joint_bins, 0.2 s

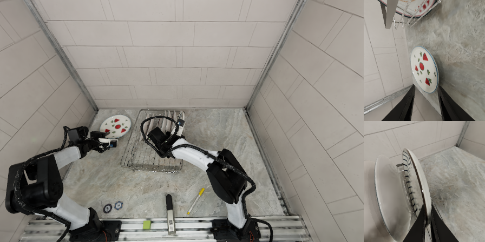R joints 48 114 88 -37 54 63, 406 -62 148, 78 -35 -52, -45 -89 -8, 8. L joints 19 98 52 4 28 108, 436 362 89, 76 -25 -60, -60 8 -80, 42. Camera -52 -61 806, 65 -1 -76, -1 -100 1

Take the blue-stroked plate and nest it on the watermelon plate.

130 135 143 111 135 128 0 124 115 126 133 147 118 120
